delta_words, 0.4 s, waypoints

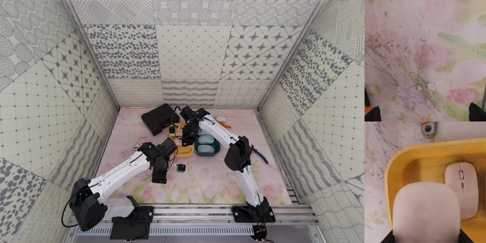R 18 763 467, -32 95 -4, 6 7 100, 56. L -88 747 279, 9 99 10, -9 11 -99, 92. Camera 883, 1 78 63, 100 -1 0

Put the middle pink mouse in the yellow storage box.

R left 15 down 1 near 3 ccw 5 tipleft 2 close 4 L right 0 open 1
